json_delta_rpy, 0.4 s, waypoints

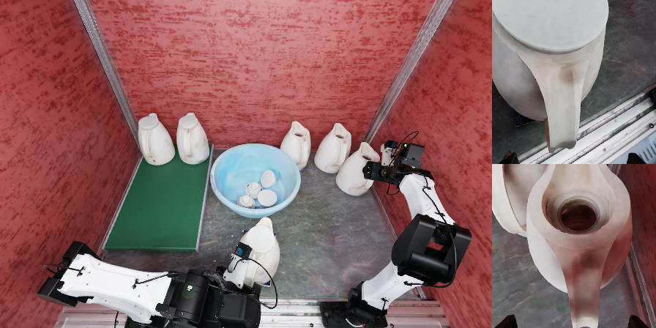R 437 -462 209, 70 -11 -71, -17 -99 -2, 67. L 53 40 208, 52 -47 -72, -48 -85 21, 68. Camera -125 66 867, 67 -3 -74, -2 -100 3

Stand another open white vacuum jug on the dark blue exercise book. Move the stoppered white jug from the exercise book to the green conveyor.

{"right": {"position": {"x": -11.6, "y": -8.2, "z": -14.2}, "rotation": {"roll": -2.1, "pitch": 5.6, "yaw": 1.9}, "grip": 0.76}, "left": {"position": {"x": -0.2, "y": -0.3, "z": 0.6}, "rotation": {"roll": 0.0, "pitch": -0.2, "yaw": -0.2}}}
